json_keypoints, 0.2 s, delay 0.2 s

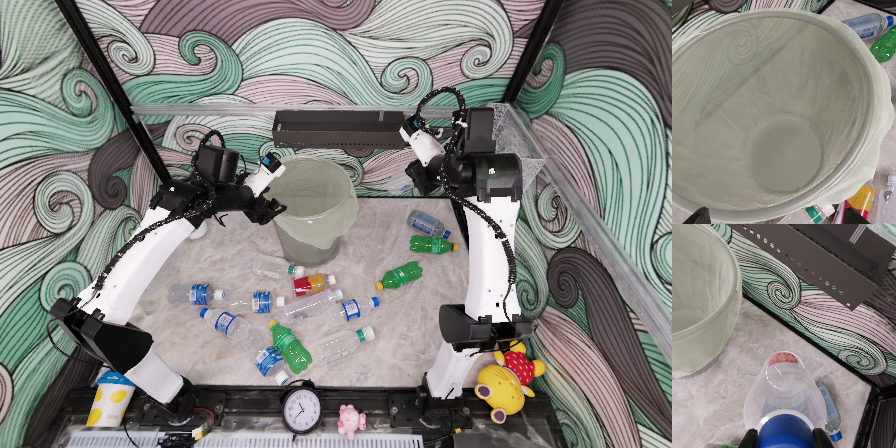R 407 -245 443, 76 28 -59, 52 -81 27, 28. L 398 84 352, 60 -51 -61, -73 -67 -16, 70. Camera -127 -71 879, 64 0 -76, 1 -100 0
{"right": {"points": [316.2, -278.6, 513.1, 395.0, -225.2, 436.1, 419.6, -264.0, 449.3]}, "left": {"points": [325.3, 145.4, 425.4, 364.9, 54.1, 344.5, 430.7, 114.3, 359.3]}}

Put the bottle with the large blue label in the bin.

{"right": {"points": [318.7, -283.5, 520.9, 404.4, -244.7, 443.3, 428.1, -269.8, 468.8]}, "left": {"points": [347.7, 104.3, 413.0, 359.0, 9.3, 327.7, 436.1, 55.2, 334.2]}}
